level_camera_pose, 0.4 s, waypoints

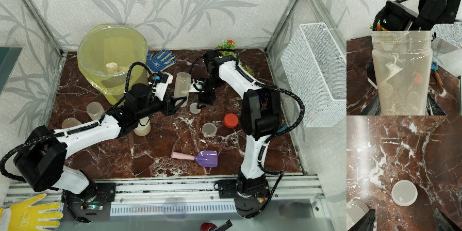R 120 803 504, -34 94 -2, -3 1 100, 76. L 28 665 432, 82 26 52, 58 -34 -74, 54. Camera 887, 1 89 46, 100 -1 0
R530701376466594498497501600076 L507666358582526552558466426054

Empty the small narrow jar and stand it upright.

R530701376467594498497501600077 L512673354582511556557481420014
